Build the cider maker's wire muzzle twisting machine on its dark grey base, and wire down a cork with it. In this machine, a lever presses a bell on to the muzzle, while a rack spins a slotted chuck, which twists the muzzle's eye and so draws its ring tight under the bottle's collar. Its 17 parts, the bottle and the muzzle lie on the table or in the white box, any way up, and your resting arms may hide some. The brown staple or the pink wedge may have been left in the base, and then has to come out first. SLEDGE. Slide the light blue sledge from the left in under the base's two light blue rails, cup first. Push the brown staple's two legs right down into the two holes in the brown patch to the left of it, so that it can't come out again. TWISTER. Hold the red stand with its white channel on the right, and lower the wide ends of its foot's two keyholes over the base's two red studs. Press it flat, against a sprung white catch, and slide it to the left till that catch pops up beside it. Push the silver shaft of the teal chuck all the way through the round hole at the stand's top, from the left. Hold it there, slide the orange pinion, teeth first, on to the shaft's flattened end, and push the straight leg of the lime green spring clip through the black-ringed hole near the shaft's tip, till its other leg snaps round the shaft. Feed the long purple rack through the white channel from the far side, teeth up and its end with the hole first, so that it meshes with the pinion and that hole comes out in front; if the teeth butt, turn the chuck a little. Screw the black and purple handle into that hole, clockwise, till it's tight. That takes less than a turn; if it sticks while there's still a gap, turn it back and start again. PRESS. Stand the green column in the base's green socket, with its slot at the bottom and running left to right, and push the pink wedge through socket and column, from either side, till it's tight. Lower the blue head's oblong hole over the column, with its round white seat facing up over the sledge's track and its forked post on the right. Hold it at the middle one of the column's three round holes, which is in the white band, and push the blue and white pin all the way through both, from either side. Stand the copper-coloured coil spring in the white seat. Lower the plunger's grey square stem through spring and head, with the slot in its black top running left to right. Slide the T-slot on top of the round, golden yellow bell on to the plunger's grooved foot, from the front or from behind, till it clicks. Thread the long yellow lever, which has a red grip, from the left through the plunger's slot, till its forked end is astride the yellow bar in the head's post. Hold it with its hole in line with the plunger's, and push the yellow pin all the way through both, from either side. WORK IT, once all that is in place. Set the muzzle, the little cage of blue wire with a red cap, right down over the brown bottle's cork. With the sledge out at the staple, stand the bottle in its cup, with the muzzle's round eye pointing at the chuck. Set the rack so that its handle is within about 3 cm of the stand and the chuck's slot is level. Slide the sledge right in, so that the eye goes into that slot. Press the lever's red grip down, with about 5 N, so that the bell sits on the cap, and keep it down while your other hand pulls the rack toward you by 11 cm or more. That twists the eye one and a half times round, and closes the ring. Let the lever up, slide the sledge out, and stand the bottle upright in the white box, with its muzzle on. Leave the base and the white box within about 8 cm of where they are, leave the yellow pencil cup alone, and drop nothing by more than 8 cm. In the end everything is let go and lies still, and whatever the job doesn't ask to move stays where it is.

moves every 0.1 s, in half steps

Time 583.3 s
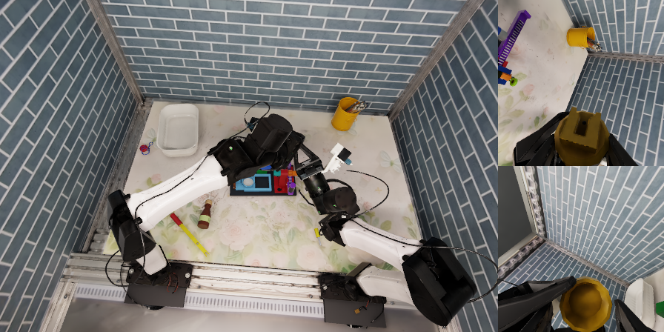C561 R530653350460466585521587545055 L533653348566551556538414533046

R502500500500502500487 L498492500
R502500500500502500492 L500492500
R502494498 L500492500
R502494498 L500492500
R502494498 L500492500
R502494498502500502509 L500492500
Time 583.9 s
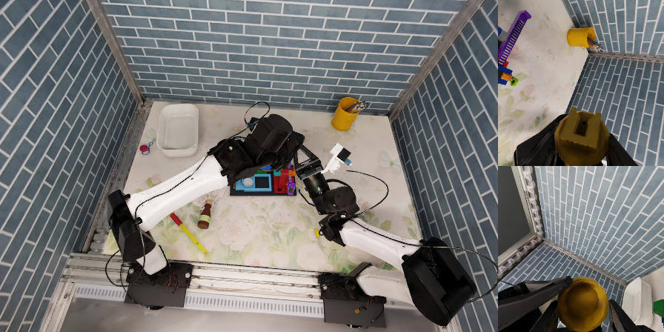C561 R530654350460467585522587544048 L533653348566551555538414533046

R502494498502500502509 L500492500
R504496500502500502506 L500492500
L502490500
L502490500
L502494500
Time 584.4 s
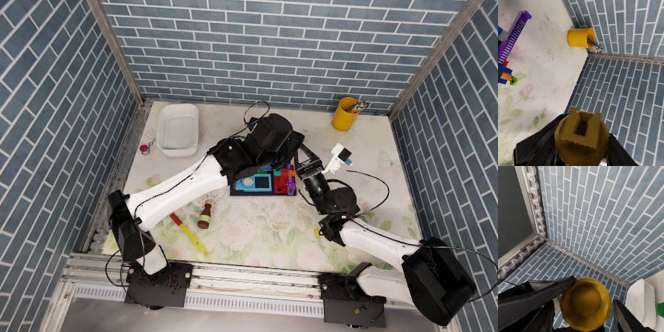C561 R530653350460465585521587545054 L533652348566551556537414534046

hold
R500504500
R503506494
R507508485
R512510475
R515504467
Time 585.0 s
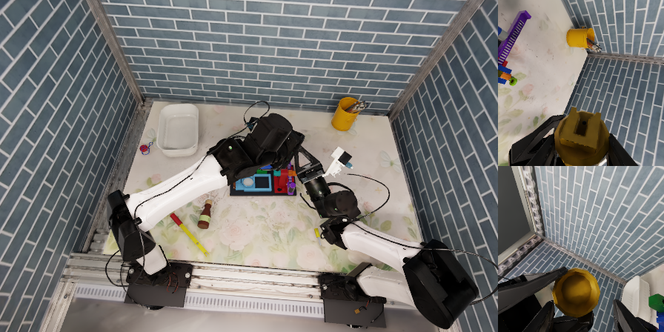C561 R531656348459467585522587544054 L533652348566551556537414534046

R517500470
R514498475
R510498479
R508500481
R510498481
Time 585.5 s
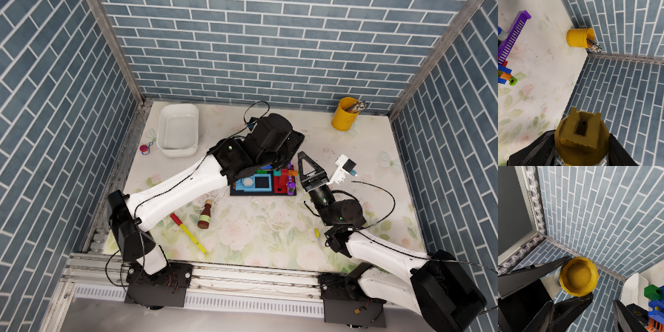C561 R533657343459467585521587544054 L533652348566551556537414534046

R511498483
R511500483
R509500489
R508498495
R506494499
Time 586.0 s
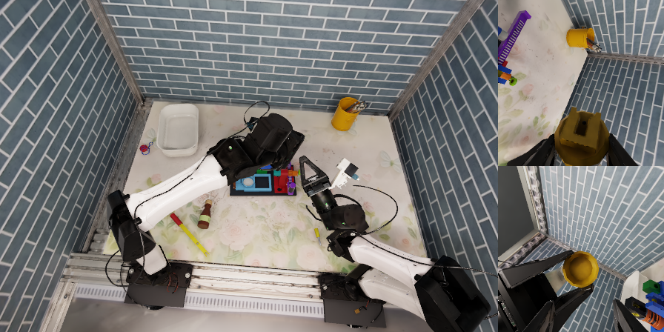C561 R534658340458466584520587545054 L533652348566551556537414534046

R504494500
R504494500
R504496500
R504496500
R502498500
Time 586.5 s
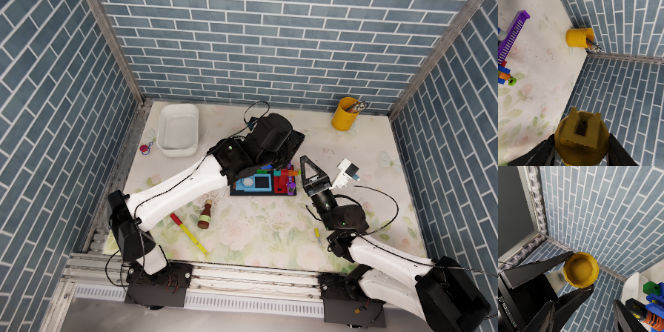C561 R535657340459466585521587545054 L533652348566550556537414534046

R502498500
hold
hold
hold
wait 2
R502524502492486499500
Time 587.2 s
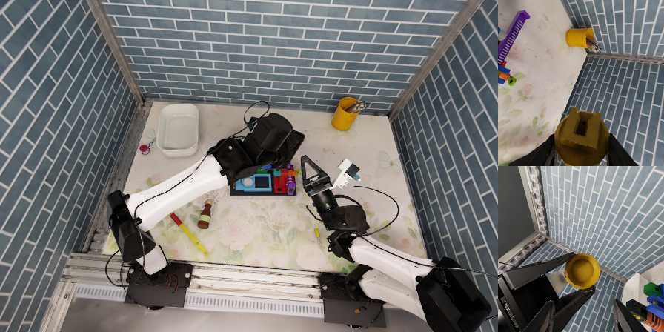C561 R535657340459465585521587545054 L533652348566550556537414534046

R506546501486472497500
R514564505480466498500
R516570505478464498500
R510568501478464500500
R510568501478464500500
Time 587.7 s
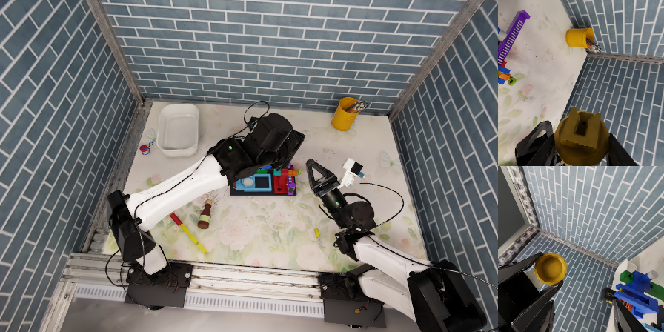C561 R541668343449476583518591538054 L533652348566550556537414534046

R512562499480464500500 L494524495509494513490
R514554497484466499500 L489546489518486525490
R511548493486466501500 L482572481523482536490
R509546491486466501500 L483578471524482540490
R507534489490472501500 L480556482523482532490
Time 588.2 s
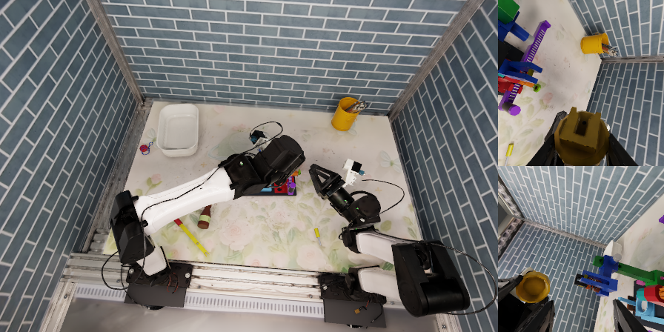C561 R547681345438488577515595527054 L533665343555556562551419529046

R511534493490474501500 L475550488525480532490
R516540497488474501500 L475556488525480536490
R516536501488480501500 L477548490521484530490
R518540504488478501500 L477556488521484536490
R523538510490478501500 L473568490522482542490
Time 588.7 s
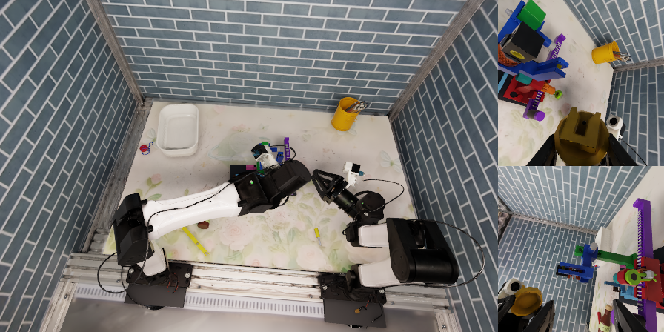C561 R551692346430497571513598517054 L530672339542556572562425523046

R534548517486478499500 L473576488522480550490
R533550515484478499500 L473582484523480556490
R527542510488478499500 L463576489525480558490
R525544510488480499500 L457564492527480560490
R514534503490484499500 L455550494527480560490
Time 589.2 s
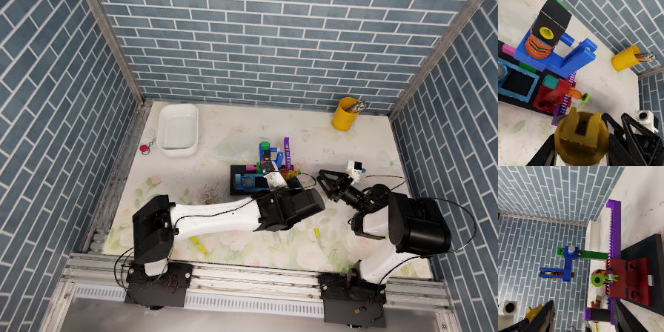C561 R559701349424503565512599509054 L529685334521556580579442519046

R506520499494490501500 L455544496529480560490
R500510496496492500500 L458532500529480558490
R500508498 L456522502531480558490
R502508500 L456518504533480555490
R504506502 L454518506533482557490
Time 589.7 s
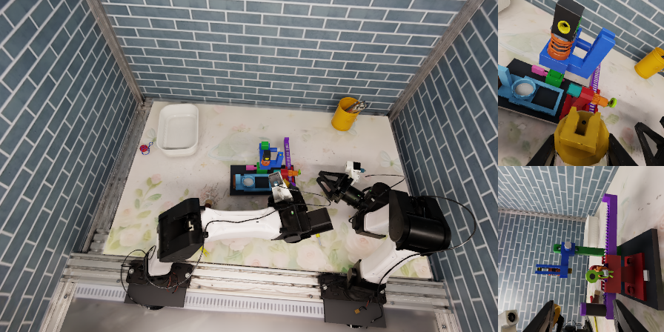C561 R558702349422504562512599508054 L525693334499547588591464520046

R504504504 L453520512531484556490
R504504504 L453518518531486554490
L454514524530488548490
L456512528528490544490
L457512536526492542490
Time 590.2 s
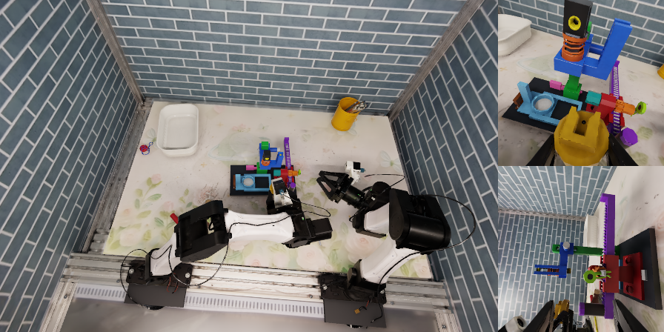C561 R559702349422505562511599507054 L521699336485535593596483522046

L453514540524492540490
L449516543519492538490
L455518536517494537490
L466514529515496531490
L474510524512498527490
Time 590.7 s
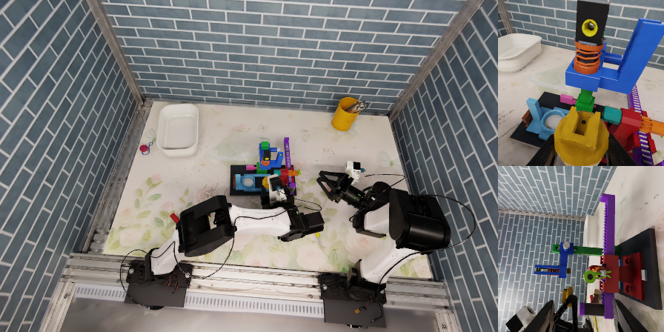C561 R559702349422505562511599507054 L515701342478527594596492525046

L478508524510498525490
L478506522508498523490
L479502518508498521490
L479500518508498521490
L479496518508498519490
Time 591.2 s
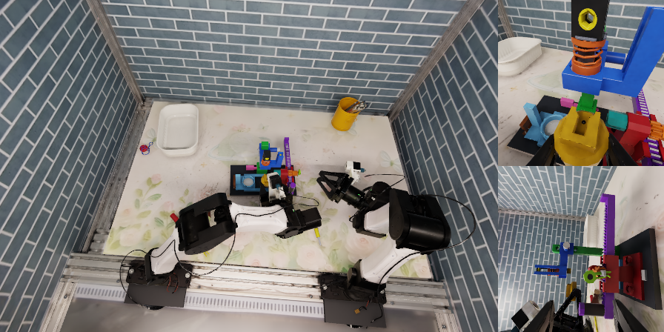C561 R559702349422505562511599507054 L514703345477525594597495525046

L477494518508498517490
L479490514507496515490
L481486508507496515490
L484482503507498513490
L484482503507498513490
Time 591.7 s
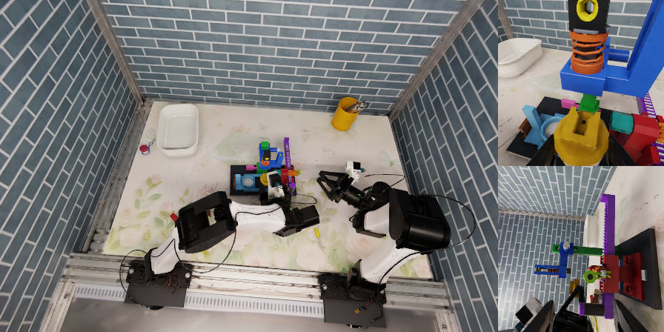C561 R559702349422505562511599507055 L513705347476525594597497525046

L484482503507498511490
L484484503507498509490
L486488501505498508490
L488492501503498506490
L492494499
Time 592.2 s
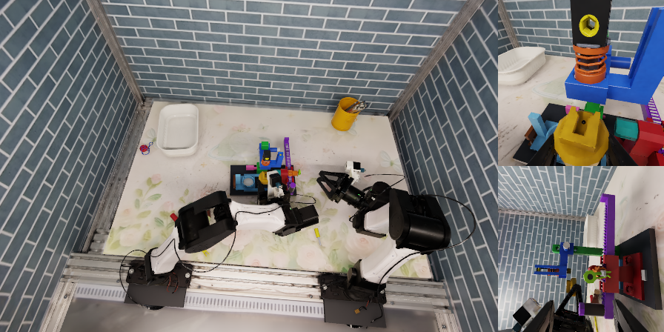C561 R559702349422505562511599507055 L512703347474521594597502526046

L496496498
hold
hold
hold
hold
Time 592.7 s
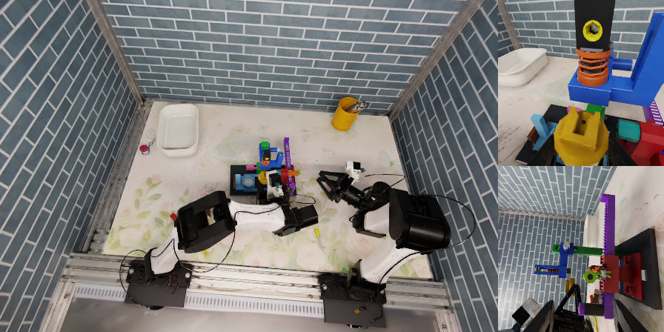C561 R559702349422505562511599507055 L511702347474520594597502526046

hold
L502504504
L503504506
L501504508
L499504510498500502490
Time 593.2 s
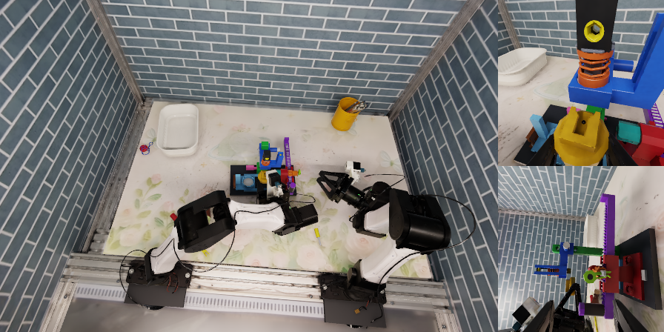C561 R559702349422505562511599507055 L511702348474520594596501527046

L501504506
L502502504
L504502502
L504502502
L504502502
